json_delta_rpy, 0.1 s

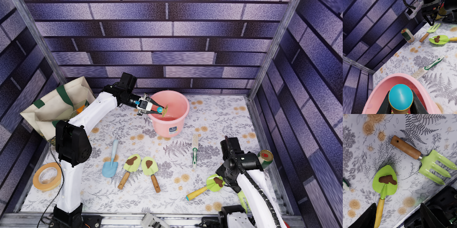R 145 -316 124, 18 -15 -97, -75 -67 -3, 60. L 403 -30 249, -18 -94 -28, -72 32 -62, 24. Camera -142 -85 881, 64 1 -77, 1 -100 0

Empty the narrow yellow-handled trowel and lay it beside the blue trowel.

{"left": {"position": {"x": 2.6, "y": 0.6, "z": 13.6}, "rotation": {"roll": 1.0, "pitch": 0.7, "yaw": 2.6}, "grip": 0.00}}
